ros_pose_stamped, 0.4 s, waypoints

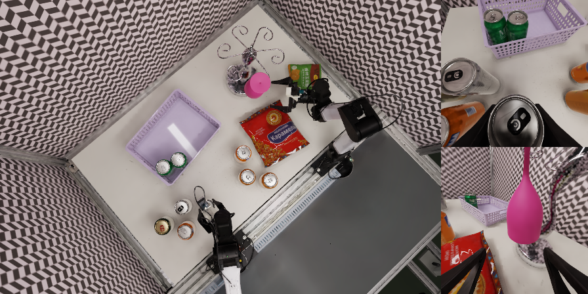R 358 -257 129, 71 70 -7, 70 -70 17, 89. L 199 239 133, 69 -7 -72, -10 -99 0, 58. Camera 210 164 1382, 10 -9 -99, -66 -75 0
right_pose: {position: {x: 0.3584, y: -0.2567, z: 0.1285}, orientation: {x: -0.654, y: -0.332, z: -0.649, w: 0.203}}
right_gripper: {position: 0.0892}
left_pose: {position: {x: 0.1988, y: 0.2392, z: 0.1328}, orientation: {x: 0.927, y: -0.048, z: 0.372, w: 0.021}}
left_gripper: {position: 0.0575}

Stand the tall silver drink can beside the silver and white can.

right_pose: {position: {x: 0.3696, y: -0.2627, z: 0.1312}, orientation: {x: -0.632, y: -0.332, z: -0.670, w: 0.206}}
right_gripper: {position: 0.0900}
left_pose: {position: {x: 0.2112, y: 0.2358, z: 0.1356}, orientation: {x: 0.911, y: -0.036, z: 0.409, w: 0.028}}
left_gripper: {position: 0.0171}
